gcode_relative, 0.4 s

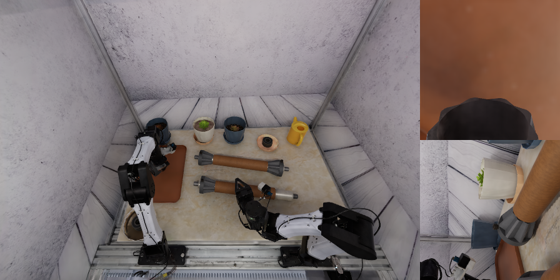R 256 -35 166, 95 29 -13, -8 -16 -98, 44. L 415 377 99, 8 12 -99, -73 -67 -14, 79. Camera -123 50 924, 65 5 -76, 1 -100 -5

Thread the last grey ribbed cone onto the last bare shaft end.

T1 G91 G1 X0.0 Y0.0 Z0.0 A0.0 B0.0 C0.0 S44.0
T2 G91 G1 X6.2 Y-51.1 Z13.6 A-6.9 B-3.2 C14.5 S62.5
